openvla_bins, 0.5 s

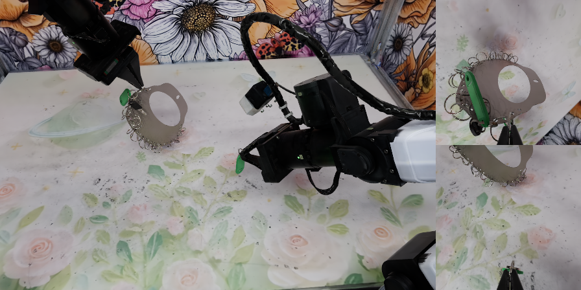R 53 18 563, -66 10 75, 66 -41 64, 3. L -144 -112 555, 34 46 82, 58 -79 20, 3. Camera 512, -2 -71 -71

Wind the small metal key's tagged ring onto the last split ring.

128 128 128 128 128 128 0 118 141 113 152 155 187 0
